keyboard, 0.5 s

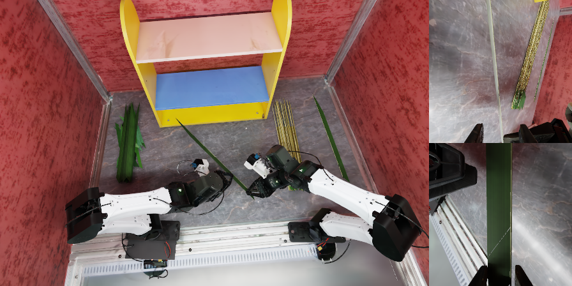R 114 867 277, -67 74 -8, 56 57 60, 21. L 28 847 315, 59 59 54, 51 -80 32, 30. Camera 968, -2 88 48, 100 2 0

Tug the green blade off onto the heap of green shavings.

R> x21 L> d13 f15 w12 k3 q2 l3
